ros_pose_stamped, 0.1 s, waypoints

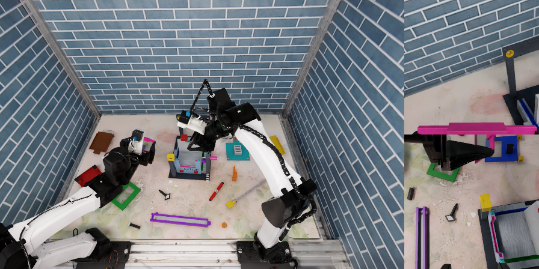R 289 -42 317, 9 70 -71, 98 -20 -8, 37. L 347 157 255, 96 -16 -21, -21 -94 -25, 81. Camera -120 -86 875, 63 1 -78, 0 -100 -2
right_pose: {position: {x: 0.2893, y: -0.0422, z: 0.3169}, orientation: {x: -0.727, y: -0.572, z: -0.269, w: 0.266}}
right_gripper: {position: 0.0372}
left_pose: {position: {x: 0.3474, y: 0.1566, z: 0.2551}, orientation: {x: -0.760, y: 0.165, z: -0.628, w: 0.029}}
left_gripper: {position: 0.0812}

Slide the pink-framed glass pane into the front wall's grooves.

right_pose: {position: {x: 0.2887, y: -0.0426, z: 0.3164}, orientation: {x: -0.728, y: -0.571, z: -0.267, w: 0.270}}
right_gripper: {position: 0.0377}
left_pose: {position: {x: 0.3458, y: 0.1374, z: 0.2631}, orientation: {x: -0.748, y: 0.166, z: -0.642, w: 0.028}}
left_gripper: {position: 0.0406}
